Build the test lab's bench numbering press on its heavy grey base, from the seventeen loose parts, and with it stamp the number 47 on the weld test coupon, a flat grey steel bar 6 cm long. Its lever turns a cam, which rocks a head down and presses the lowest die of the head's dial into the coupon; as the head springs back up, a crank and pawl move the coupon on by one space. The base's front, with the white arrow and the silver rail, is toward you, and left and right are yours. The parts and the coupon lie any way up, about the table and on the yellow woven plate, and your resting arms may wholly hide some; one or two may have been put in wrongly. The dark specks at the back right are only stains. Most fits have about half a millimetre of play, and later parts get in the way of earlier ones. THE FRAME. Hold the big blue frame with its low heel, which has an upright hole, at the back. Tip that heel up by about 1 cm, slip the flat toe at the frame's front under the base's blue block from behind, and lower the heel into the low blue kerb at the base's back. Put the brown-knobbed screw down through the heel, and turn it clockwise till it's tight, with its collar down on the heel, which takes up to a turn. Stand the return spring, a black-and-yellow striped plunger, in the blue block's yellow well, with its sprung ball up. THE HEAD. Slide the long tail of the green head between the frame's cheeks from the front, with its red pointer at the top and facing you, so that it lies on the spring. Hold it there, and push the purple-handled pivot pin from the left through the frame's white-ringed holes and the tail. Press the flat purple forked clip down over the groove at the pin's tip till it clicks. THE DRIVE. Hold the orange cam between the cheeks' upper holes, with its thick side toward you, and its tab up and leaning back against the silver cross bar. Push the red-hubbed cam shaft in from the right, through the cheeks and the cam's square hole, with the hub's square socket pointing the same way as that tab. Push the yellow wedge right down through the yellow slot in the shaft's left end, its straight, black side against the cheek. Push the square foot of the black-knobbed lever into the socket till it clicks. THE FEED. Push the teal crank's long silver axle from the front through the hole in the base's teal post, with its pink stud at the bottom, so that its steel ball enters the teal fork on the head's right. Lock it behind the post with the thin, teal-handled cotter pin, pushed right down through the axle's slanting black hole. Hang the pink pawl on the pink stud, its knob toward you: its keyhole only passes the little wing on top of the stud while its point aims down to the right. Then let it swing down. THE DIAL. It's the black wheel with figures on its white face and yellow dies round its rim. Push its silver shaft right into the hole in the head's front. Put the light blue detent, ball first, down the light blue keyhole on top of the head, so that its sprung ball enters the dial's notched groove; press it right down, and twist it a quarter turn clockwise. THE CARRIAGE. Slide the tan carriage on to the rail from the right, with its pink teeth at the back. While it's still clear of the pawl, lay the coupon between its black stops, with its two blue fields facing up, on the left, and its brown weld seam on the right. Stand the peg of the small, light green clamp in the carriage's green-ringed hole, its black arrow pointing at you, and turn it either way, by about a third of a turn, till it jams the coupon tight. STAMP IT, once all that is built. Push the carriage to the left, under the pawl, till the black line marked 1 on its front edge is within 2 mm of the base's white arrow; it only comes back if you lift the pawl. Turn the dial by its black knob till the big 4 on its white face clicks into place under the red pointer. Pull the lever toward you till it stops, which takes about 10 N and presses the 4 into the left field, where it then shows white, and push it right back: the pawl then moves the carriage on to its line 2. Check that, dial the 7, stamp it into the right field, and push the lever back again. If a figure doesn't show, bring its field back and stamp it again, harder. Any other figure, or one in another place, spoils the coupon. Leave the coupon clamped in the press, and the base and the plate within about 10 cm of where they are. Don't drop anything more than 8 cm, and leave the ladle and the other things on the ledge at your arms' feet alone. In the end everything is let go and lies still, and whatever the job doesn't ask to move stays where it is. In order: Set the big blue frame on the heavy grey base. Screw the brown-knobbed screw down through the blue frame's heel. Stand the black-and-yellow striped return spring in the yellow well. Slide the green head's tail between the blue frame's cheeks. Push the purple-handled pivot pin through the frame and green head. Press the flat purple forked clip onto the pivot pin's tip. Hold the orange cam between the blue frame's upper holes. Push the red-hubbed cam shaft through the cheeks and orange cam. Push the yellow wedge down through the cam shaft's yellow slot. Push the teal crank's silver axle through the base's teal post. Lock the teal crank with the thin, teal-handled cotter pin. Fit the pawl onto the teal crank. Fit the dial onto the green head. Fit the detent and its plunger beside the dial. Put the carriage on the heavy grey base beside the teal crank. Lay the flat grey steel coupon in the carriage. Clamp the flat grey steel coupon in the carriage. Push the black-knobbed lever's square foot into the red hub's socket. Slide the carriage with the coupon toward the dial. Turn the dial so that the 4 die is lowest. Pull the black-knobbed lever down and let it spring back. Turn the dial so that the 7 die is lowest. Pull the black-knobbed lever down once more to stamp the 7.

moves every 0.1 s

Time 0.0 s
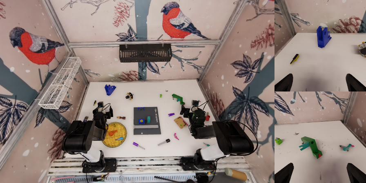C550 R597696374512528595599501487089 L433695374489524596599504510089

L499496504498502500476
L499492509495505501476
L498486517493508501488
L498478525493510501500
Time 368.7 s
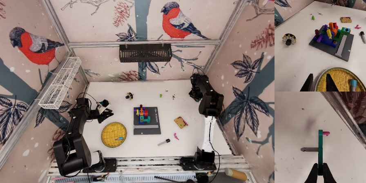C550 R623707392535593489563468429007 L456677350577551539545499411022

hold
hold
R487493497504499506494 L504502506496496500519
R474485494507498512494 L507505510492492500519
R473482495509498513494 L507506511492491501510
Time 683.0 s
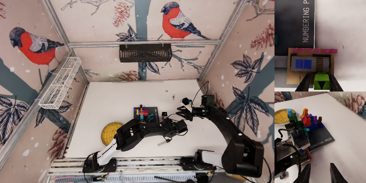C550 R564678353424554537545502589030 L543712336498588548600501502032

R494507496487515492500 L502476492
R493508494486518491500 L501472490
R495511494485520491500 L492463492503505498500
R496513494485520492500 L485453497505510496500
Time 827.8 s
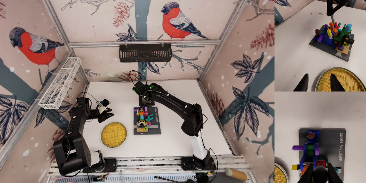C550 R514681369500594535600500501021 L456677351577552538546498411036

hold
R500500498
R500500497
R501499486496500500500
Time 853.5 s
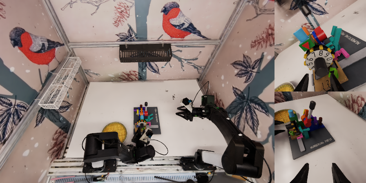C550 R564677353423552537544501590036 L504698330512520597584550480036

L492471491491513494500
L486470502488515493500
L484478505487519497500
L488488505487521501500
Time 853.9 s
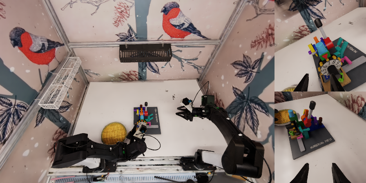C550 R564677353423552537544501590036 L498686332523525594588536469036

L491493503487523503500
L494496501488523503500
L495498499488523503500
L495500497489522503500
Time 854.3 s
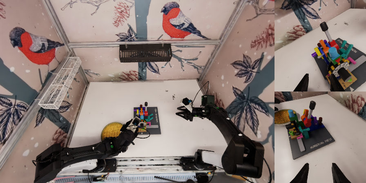C550 R564677353423552537544501590036 L491680337534533588584531456036

L496500496489522502500
L498497495490522501500
L500493496491521499500
L503487496493521497500
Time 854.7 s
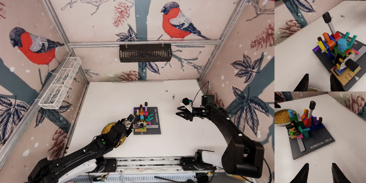C550 R564677353423552537544501590036 L484682340541543580578528445036

L504482497494521495500
L504480497495521494500
L504479497496521493500
L504478496496522493500
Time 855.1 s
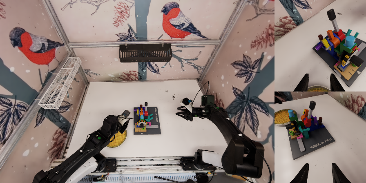C550 R564677353423552537544501590036 L479681343548549573574522437036

L504478496497522493500
L504477497497522493500
L504479496496523493500
L501480497496524492500
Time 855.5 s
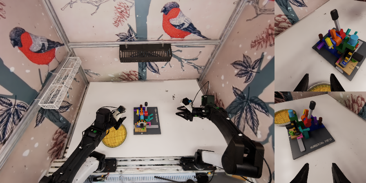C550 R564677353423552537544501590036 L473678346555553564569514429036

L499479497496524492500
L498480497495526491500
L498479496495527491500
L492481498496525490500
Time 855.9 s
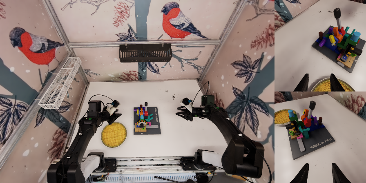C550 R564677353423552537544501590036 L466677351564557551560504420036

L490482496498522491500
L494484492500518491500
L498488489502515491500
L500491488503512491500
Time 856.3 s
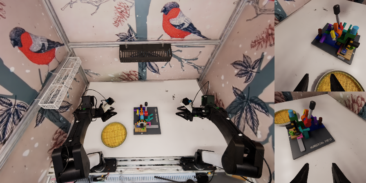C550 R564677353423552537544501590036 L459677352570558542552500415036

L499492491504510492500
L500490493504508492500
L502488495505507492500
L503487496505506492500
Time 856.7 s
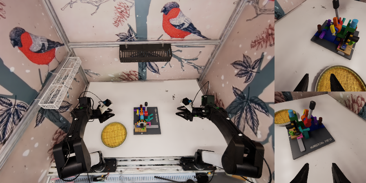C550 R564677353423552537544501590036 L456679351571558540550500413036

L504487497504506492500
L503487498504506492500
L503487498504505492500
L505487497504505491500
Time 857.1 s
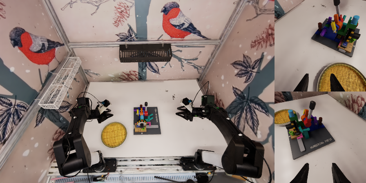C550 R564677353423552537544501590036 L453681351571558539548500413036

L508485497504504491500
L510485497503504491500
L511484498503504491500
L511484498503504491500
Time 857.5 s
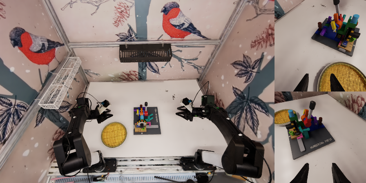C550 R564677353423552537544501590036 L453681351572558539548500412036

L510484498503504491500
L509485498503503492500
L508488498502503493500
L506492499501502495500
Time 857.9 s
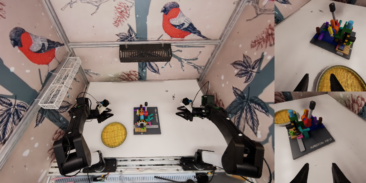C550 R564677353423552537544501590036 L454678351575554538546500411036

L504495499501501497500
L502498500
hold
hold
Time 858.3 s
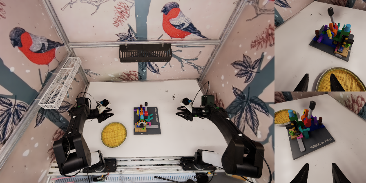C550 R564677353423552537544501590036 L455677351577551538545499411036

hold
hold
hold
hold
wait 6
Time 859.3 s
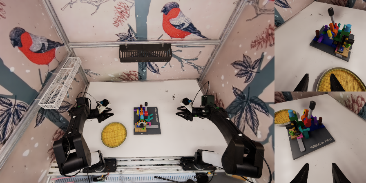C550 R564677353423552537544501590036 L455676351577551539545500411036

hold
hold
hold
hold
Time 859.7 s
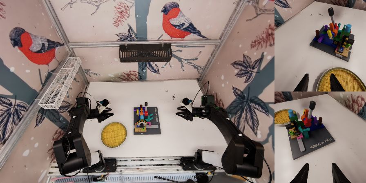C550 R564677353423552537544501590036 L455676351577551539545500411036

done
